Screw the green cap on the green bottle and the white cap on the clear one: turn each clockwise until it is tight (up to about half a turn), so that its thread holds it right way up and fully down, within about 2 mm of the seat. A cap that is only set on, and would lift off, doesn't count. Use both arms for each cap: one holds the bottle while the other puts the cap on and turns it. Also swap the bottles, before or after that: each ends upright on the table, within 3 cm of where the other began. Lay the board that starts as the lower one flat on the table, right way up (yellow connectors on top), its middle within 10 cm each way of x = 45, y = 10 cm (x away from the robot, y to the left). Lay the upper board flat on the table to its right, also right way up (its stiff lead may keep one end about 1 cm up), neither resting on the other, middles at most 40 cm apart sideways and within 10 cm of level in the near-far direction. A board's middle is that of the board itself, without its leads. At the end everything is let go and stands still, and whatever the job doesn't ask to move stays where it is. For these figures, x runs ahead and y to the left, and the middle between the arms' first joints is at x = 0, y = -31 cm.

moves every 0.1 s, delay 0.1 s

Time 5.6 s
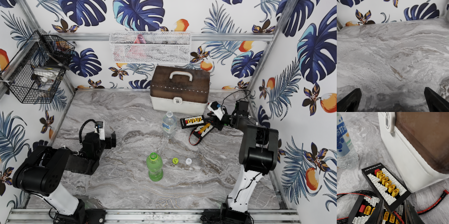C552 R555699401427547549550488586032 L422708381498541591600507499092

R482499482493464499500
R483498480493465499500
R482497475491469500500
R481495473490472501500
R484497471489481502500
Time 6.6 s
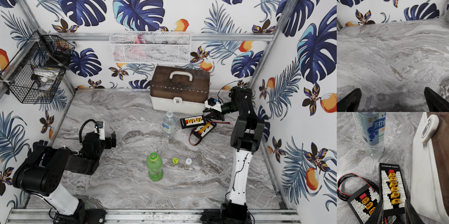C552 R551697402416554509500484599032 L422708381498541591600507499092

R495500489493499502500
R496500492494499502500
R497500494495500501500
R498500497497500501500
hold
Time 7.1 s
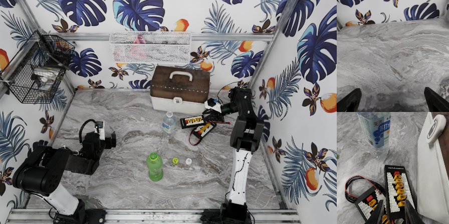C552 R550698399416553505499490599032 L422708381498541591600507499092

hold
hold
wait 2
R499503505500500499500
R498508510499500498500
R497514515497501497500
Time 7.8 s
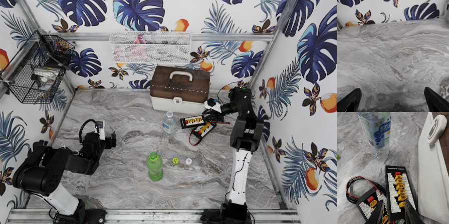C552 R550698400416553504499490599032 L422708381498541591600507499092

R496520515495501496500
R497517509494501497500
R499516506495501497500
R500514503494501498500
R500512502495501498500
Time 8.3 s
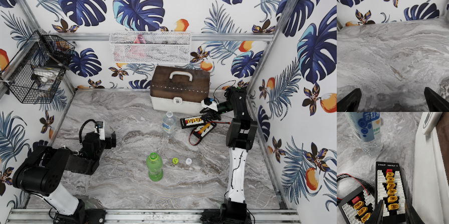C552 R548703406417556504499490600032 L422708381498541591600507499092

R499514499495501498500
R498513495493501499500
R499513496495501499500
R500509500
R501512501
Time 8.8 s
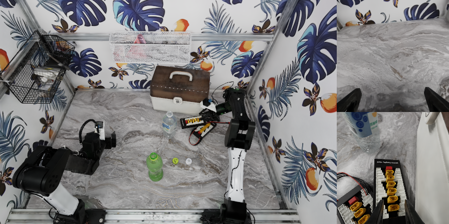C552 R548708406417556502499495600031 L422708381498541591600507499092

R501510502
R501509503
R501506502
R501501503
R501501503502500498500
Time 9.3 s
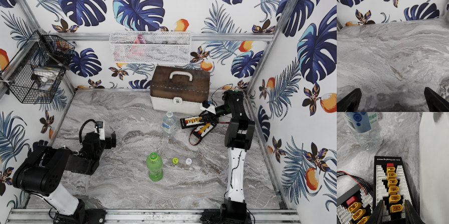C552 R548711405417556501500497600031 L422708381498541591600507499092

R501501503502500498500
R501501503502500498500
R501501503502500498500
R502501502
R502501501
R502501501
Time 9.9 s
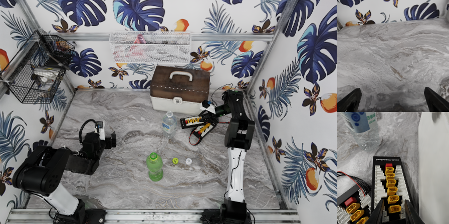C552 R548711406417556502500497600031 L422708381498541591600507499092

R502501501
R502501501
R502501500
hold
R501500500501500499468
R501500500500500499468
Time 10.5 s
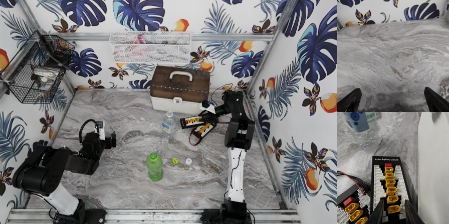C552 R548711406418557502500496600024 L422708381498541591600507499092

R501500499500500500483
R501499499500500500483
R501499499500500500483
R500495499
R500491499
R501484497
R502478495
R504472489
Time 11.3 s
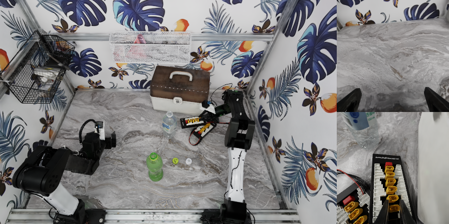C552 R548711406418558502500495600017 L422708381498541591600507499092

R505465483
R505463478
R504461477500501505490
R502468485501501506490
R499475492501501506490
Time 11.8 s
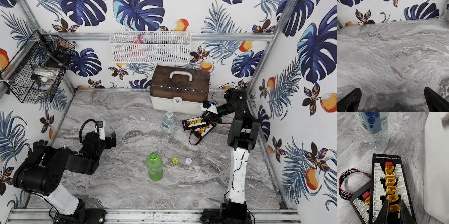C552 R550706400421562500498497600017 L422708381498541591600507499092

R496481497501501506490
R495482497500501507490
R495482497500501507490
R495481497500501507490
R494482498501501507490
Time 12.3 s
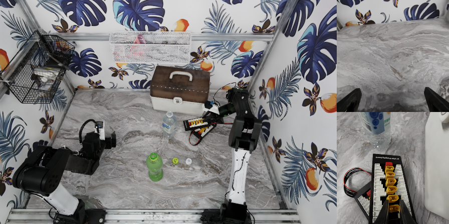C552 R551704399421562500498497600017 L422708381498541591600507499092

R495482500501501506490
R496485501502501505490
R497490501501501504490
R499495502
R500499502
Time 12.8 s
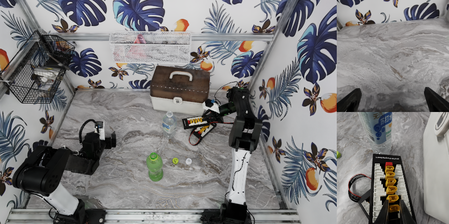C552 R550700398418558501498496600017 L422708381498541591600507499092

hold
R501502501
R501502501
R501503501
R501503501
R500503500
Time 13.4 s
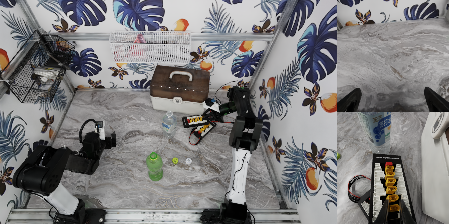C552 R550699399418557502499495600017 L422708381498541591600507499092

R500503500
R500503500
R500503500
R506495497495506499490 L491498490496498499500
R512487494490512499490 L483495479492495498500
R518472491484521499490 L471491464486492496500
R522457491481527499490 L462489454482489494500
R514445496482527500490 L457496444475488493500
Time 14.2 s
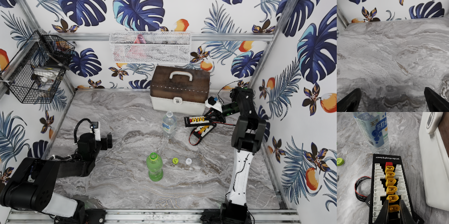C552 R553695397418557505511506599017 L416703376494544589600506504092

R504441501483526501490 L457508436469488492500
R485445509489519504490 L459511433466488491500
R470447514494512506490 L461508433466489490500
R452451520502504507490 L465505433467490489500
R442453523508499508490 L468503433468491489500
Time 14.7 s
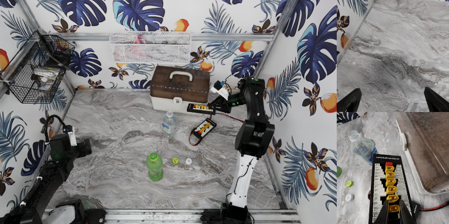C552 R553674399421558520535516592017 L395698356481567572597501525092

R436463525512497509490 L477502440472494490500
R435470528515496509490 L484500448477497491500
R435476529518496507490 L497501465484501493500
R433472529521496507490 L504502479490503495500
R431471527524496506490 L508501490494504496500
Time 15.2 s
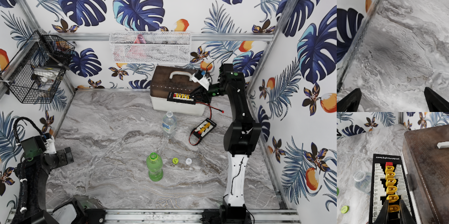C552 R528664406415549520527508596017 L383697337480585548593501538092

R429470527525497505490 L506498496497503498500
R428474525526499504490 L504496499499503499500
R429477526526501503490 L502494501
R430483525525503502490 L501494501
R431483526526505501490 L501496501
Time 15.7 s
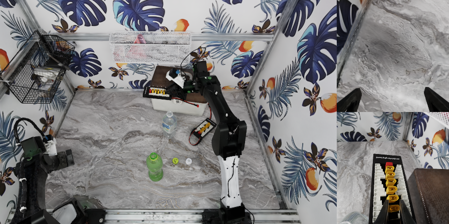C552 R498660410411541521518489598017 L384698336483588545594500535092

R430492526524507501490
R429501527522508500490
R429511527521509500490
R430514526520510500490
R434516520518511500490
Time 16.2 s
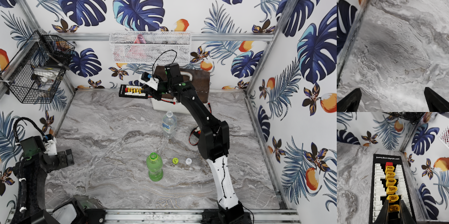C552 R469660411411537527516469594017 L385698336484588545594500534092

R436515516517512501490
R444521509514513500490
R451528504511514500490
R465538498505515500490
R477550494500516499490
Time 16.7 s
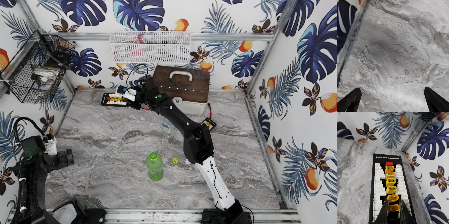C552 R446674406415540534518460590017 L385698336484588545594500534092

R491552489495516499490
R500537487496516501490
R503517489498515504490
R503502492501514507490
R499493500505512509490
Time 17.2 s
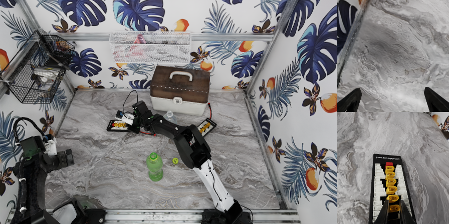C552 R446709393427561532523477595017 L385697336484588545594500534092

R497494504506511509490
R495499507506509507490
R496503508506508506490
R496504508506506504490
R497506508506506503490
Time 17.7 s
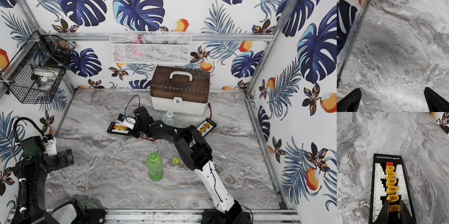C552 R447712391426557536529479593017 L385697336484588545594500534092

R497505508505506502490
R497505508505506502490
R497504508505505502490
R497504508505505502490
R497504508505505502490
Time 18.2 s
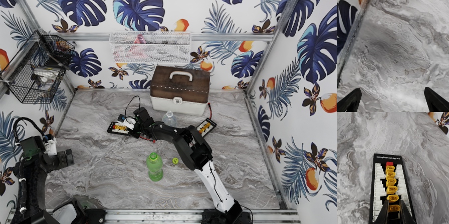C552 R447712391426557537530479593016 L385697336484588545594500534092

R497504508505505502490
R497504507504504502490
R497503506503503502490
R498502505503502501490
R500501503
